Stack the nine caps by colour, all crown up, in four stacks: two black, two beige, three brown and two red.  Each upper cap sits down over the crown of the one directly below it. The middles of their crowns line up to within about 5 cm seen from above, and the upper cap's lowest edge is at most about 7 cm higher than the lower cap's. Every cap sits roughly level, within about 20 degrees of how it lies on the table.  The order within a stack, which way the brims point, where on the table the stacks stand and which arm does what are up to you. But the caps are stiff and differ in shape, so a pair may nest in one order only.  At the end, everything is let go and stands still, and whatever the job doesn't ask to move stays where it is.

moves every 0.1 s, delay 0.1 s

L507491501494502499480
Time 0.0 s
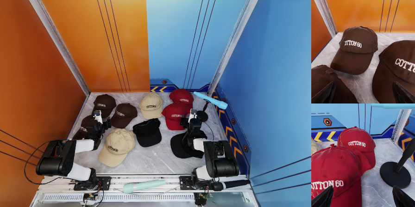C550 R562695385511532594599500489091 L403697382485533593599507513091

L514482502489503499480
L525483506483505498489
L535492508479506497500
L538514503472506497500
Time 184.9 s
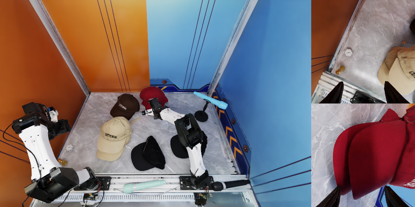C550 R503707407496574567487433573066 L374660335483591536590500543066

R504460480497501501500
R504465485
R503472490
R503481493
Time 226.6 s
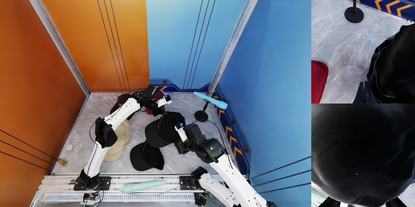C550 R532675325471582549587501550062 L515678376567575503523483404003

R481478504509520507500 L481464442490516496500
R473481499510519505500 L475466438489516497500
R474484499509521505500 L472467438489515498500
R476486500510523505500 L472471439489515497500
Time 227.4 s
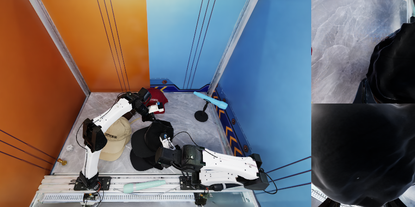C550 R512677309476585548591501542062 L498679362558581490511480403003

R491488513514518505500 L480480450488509497500
R492486515515516505500 L481482451488509496500
R489487513515514504500 L480485449487508497500
R495486519515513504500 L487480454488507496500
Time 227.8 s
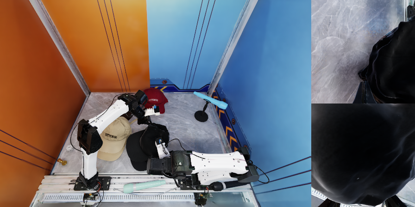C550 R507679304479585548593502537062 L492681357554583487508479403003

R498486522516512504500 L492481457489507495500
R499486523516511504500 L493482458489506494500
R498488523516510503500 L492484457488505494500
R497489524517510503500 L493483458488505494500
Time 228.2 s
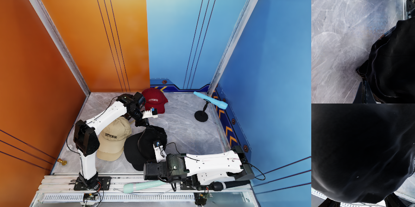C550 R505681302480585548594502535062 L489683355554583486507479403003

R498489525517510503500 L495481459488505494500
R499489525517510503500 L495481459488505494500
R499489525517509503500 L495481459488505494500
R500489526517509503500 L495481460488505494500
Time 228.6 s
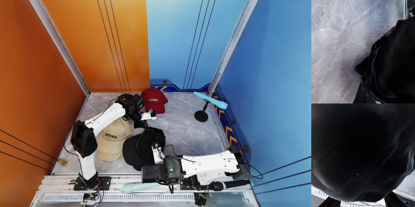C550 R503682301480585548594504533062 L487686354554583486507479402003

R502488528517509502500 L497478461488505494500
R504488529517509501500 L499477462488505494500
R506488529517508501500 L500476462487505494500
R506488529517508501500 L499476462487505494500
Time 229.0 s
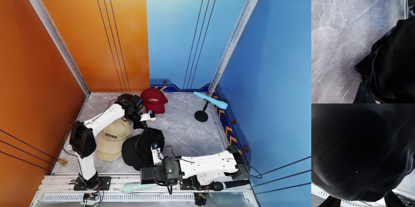C550 R502683301479585548594505533062 L487686354554583486506480402003

R507487528517508500500 L499476461487505494500
R508488528517508500500 L499476461487505494500
R508488528517508500500 L499476461487505495500
R508488529517508500500 L499476462487504495500
R511499529517506500500 L500490461487503494500
R513510529517505500500 L499506460487501494500
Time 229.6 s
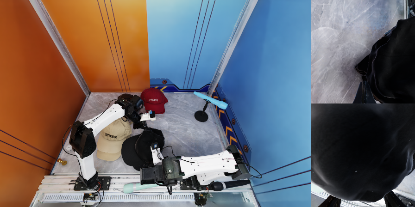C550 R501683301478585549594506533062 L487687354554583487506481402003

R514510529517504500500 L499507460486501495500
R512509530516503502500 L501509461486499495500
R508510530516502504500 L505508461487499494500
R509515530516501504500 L506514461487498493500
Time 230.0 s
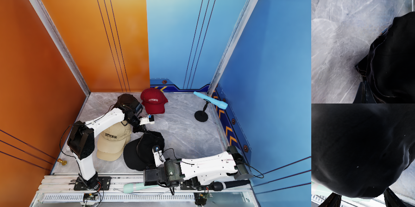C550 R505693301478585548593503537062 L485698352554583489510480403003

R508517530515501505500 L508516462488498493500
R506514529514501505500 L510511464488498492500
R501511525513500507500 L513505469490499492500
R496505523512501508500 L513501469490501492500
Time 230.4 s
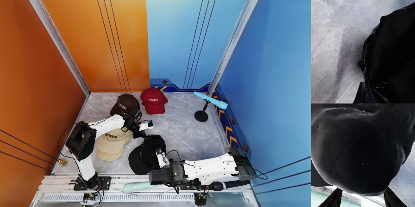C550 R510703304477583551591501540062 L483710349554584490517477404003

R494502520511502507500 L513497473491502492500
R494503517510502505500 L511498477492502493500
R495505517509502504500 L509502475490503494500
R496507516509503503500 L507506473489503495500
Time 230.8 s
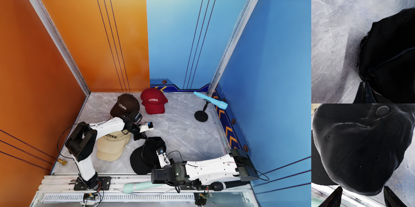C550 R509706305472581551591505541062 L485711350558582493517480404003

R498509516509503502500 L506510470488504497500
R503508512508503499500 L502510475488503498500
R507508507506502498500 L497509481489502500500
R511510502504501496500 L494509486490501501500
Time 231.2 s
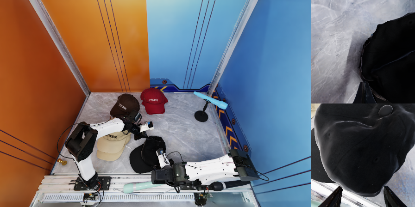C550 R508707305471579553591506542062 L486711351560580497518483403003

R514512498502501495500 L491508493492500502500
R518514494500501493500 L490507499494499502500
R520513492499500492500 L489502507497499502500
R518499493500501494500 L492488511
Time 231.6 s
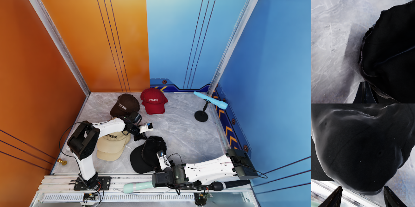C550 R510710303472580553590503543062 L484716350557582492518478404003

R518489496500501494500 L493476512
R516480497501502496500 L495466512
R511472498501502498500 L495463510
R511470497502502497500 L494462507
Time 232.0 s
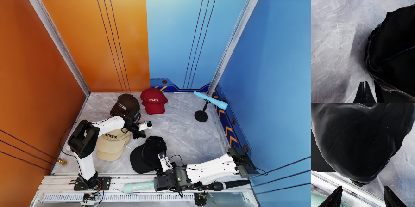C550 R513706300473582551590502543062 L482712354556583493519479404003

R513471499502502496500 L494460506
R513480501503502496500 L495466503
R513488505503502496500 L496472501
R512495506503502496500 L497477499
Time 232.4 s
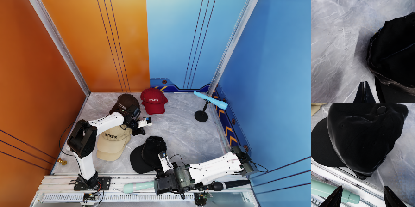C550 R513700298473582551590503543062 L481707355555583492519478404003

R509495506503501497500 L498478501501499497500
R507495505503501498500 L499477502502499496500
R506495505503501499500 L499477503502499496500
R506495505503501499500 L499477503502499496500
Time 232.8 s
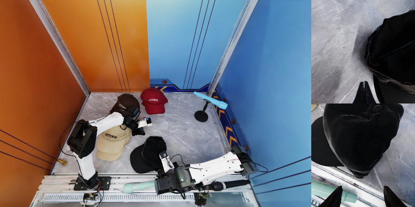C550 R514700299475582551591501543062 L481707355554584491519477405003

R505495505503501499500 L499477503502499496500
R505495505503501498500 L499477503503499496500
R505495505503501498500 L499477503503499496500
R505495505503501498500 L500479503502499496500
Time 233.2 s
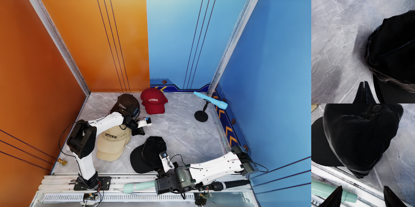C550 R514700299475582551591501542062 L481706355555583492520478404003

R505495505503501498500 L501483502501499497500
R505495505503501498500 L501485502501499497500
R504495505503501499500 L501485502501500497500
R502496504 L501485502501500497500
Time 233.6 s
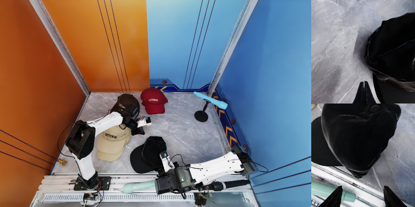C550 R515699299476582551591500542062 L480705355555583492520478404003

R501497504 L501485503501499497500
R501497503 L501485503501499497500
R500498502 L501486503501499497500
R500498502 L501486503501499497500
R500498502 L501485503501499497500
R500498502 L501486503501499497500
R500498502 L501485503501499497500
R500498502 L501486503501499497500
R500498502 L501485503501499497500
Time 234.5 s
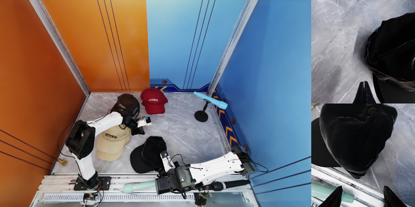C550 R516699300477582553591499542062 L480705355555583492519478404003

R500498501 L501486503501499497500
L501486503501499497500
L501485503501499497500
L501486503501499497500
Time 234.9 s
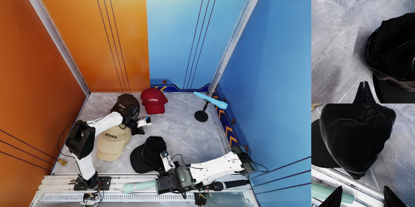C550 R516699300477581553591499541062 L480705355555583492519478404003

L501486503501499497500
R504484503499503500500 L497471502501494498500
R509470507498505500500 L492457501501488499500
R523459515496510500500 L480446499501480500500
R539459523495513498500 L470442498501475501500
R548470524495511494500 L464454496500474502500
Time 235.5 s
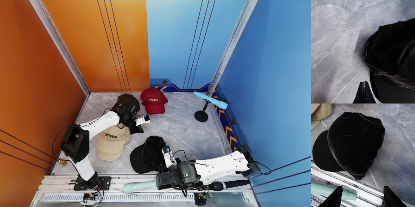C550 R519685305477581554595506532062 L477693355556583501531481407003

R547479520494508492500 L461470493497475503500
R543486516493505491500 L461483490495477504500
R527494508494501492500 L472491492494483504500
R524494507493499493500 L472490492496484503500
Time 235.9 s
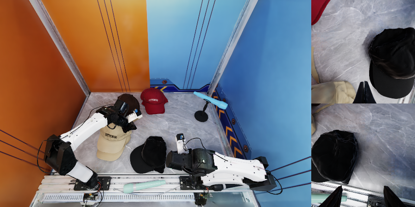C550 R533677313487582555599505515062 L467684353552584513550482415003

R524493509493499495500 L470488492497483503500
R530487515493503497500 L463484491497480503500
R517491508494498498500 L472486493498485502500
R514491507494495498500 L471488492498485502500
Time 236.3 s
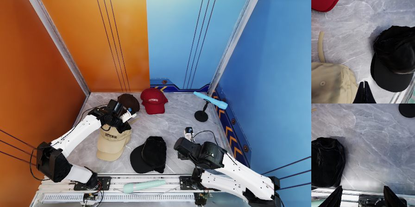C550 R544672319496584553600502503062 L458680352548586520562483424003

R515491510493495499500 L468491491497484503500
R523486517494500500500 L461489489497481503500
R510490511495495501500 L470490491498485502500
R506491513495492501529 L470491490498485502500
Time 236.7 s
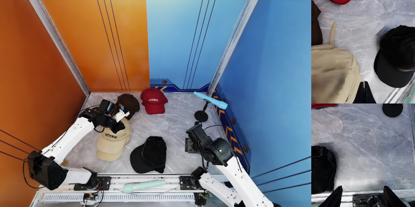C550 R553668322502586551600501494062 L450678350543587525572484432003

R509491516495494501529 L468493490497484502500
R520485522496500502516 L461491489497481503500
R510490517497496502500 L471492490498485502500
R510490517498495503500 L471492489498485502500
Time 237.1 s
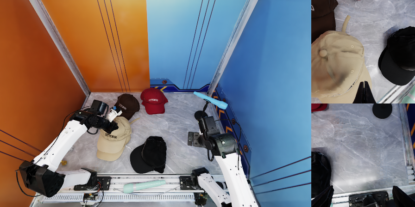C550 R562663327508588546599499486090 L440674348536588531582485445003

R514489518498496503500 L468493490498484502500
R524484522498501503500 L460491489498481503500
R513489519499498503500 L471493490498486502500
R513491518499498503500 L472492490498486502540
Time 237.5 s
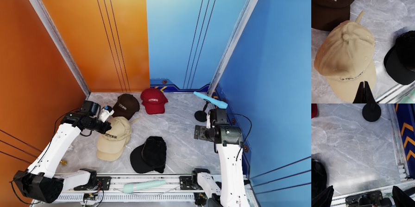C550 R570659332511590543598498480090 L430672346529589535590487458003

R517491518499500503500 L469491490498485502540
R528485521500504503500 L461487490499482502540
R518489518501501503500 L472487492501486502540
R518493518501501503500 L472485492501487502538
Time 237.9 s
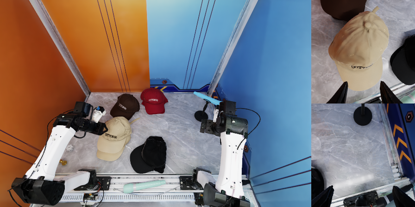C550 R579655337514591540596497472090 L420671344522591536595488472072

R522494519500503504500 L469486491501485502519
R530488521501507503500 L462484491501482502505
R520492519501503503500 L458484489501481503500
R506499512501499503500 L458483488501481504500
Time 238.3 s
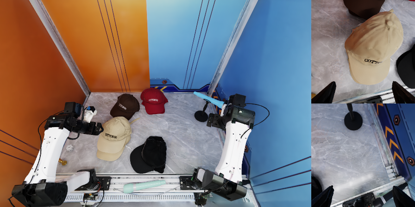C550 R588652341517591537593497464090 L410669342514591539599489488090

R498502506501497503500 L462485489500483504500
R497501505502497503500 L462485488500484504500
R497501506502497503500 L460486488500483504500
R497501506502497503500 L462488489500484504500
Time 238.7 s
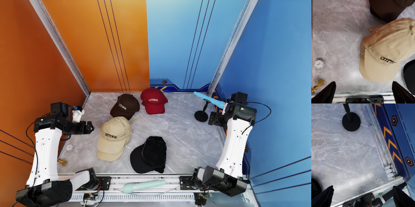C550 R588652341517592536593497464090 L397665339503591541599493509090

R497501506502497503500 L463489491499485504500
R497500506503497503500 L466490492499486503500
R497500507503497503500 L467490493499486503500
R497500507503497503500 L475491493500489503500
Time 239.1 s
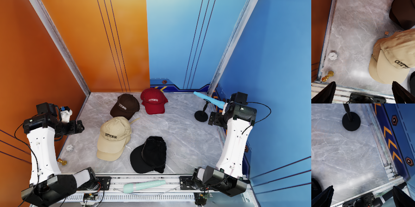C550 R588652341517592536593497464090 L385663337494592539597495525090

R497500507503497503500 L480492494500491503500
R497500507503497503500 L483493495500491503500
R497500507503497503500 L484493496500491503500
R498500506502497502500 L485493496500492502500
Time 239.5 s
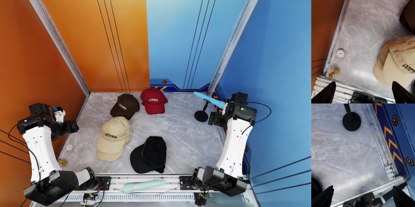C550 R588652341516592536594498465090 L380662336490592538595497532090

R499500506502498501500 L486493497501492502500
R500500505 L487493497501491502500
R500501505 L488493497501492502500
R501501504 L488492498501491502500
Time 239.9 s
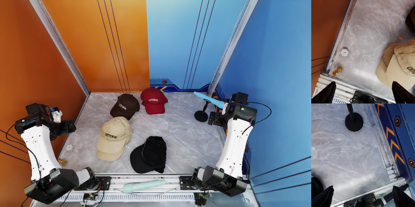C550 R587652342514592537594500466090 L377662335486592537593499537090

R501501504 L490492499501493501500
R500501503 L493493499501494501500
R500501503 L495494499501496501500
R500501503 L496495498501496501500
